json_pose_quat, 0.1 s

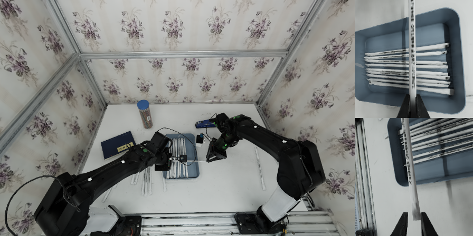R 253 -104 114, -24 47 -85, 93 -16 -34, 16. L 253 78 97, 27 -43 -86, -95 4 -32, 6. Camera -60 51 789, 65 -1 -76, -2 -100 0
{"right": {"position": [0.253, -0.104, 0.114], "rotation": [0.268, -0.758, -0.592, -0.054], "gripper": 0.016}, "left": {"position": [0.253, 0.078, 0.097], "rotation": [0.043, 0.642, -0.721, 0.258], "gripper": 0.006}}

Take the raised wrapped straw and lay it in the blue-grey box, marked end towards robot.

{"right": {"position": [0.240, -0.180, 0.116], "rotation": [0.206, -0.867, -0.436, -0.130], "gripper": 0.017}, "left": {"position": [0.254, 0.066, 0.095], "rotation": [0.029, 0.735, -0.632, 0.243], "gripper": 0.004}}
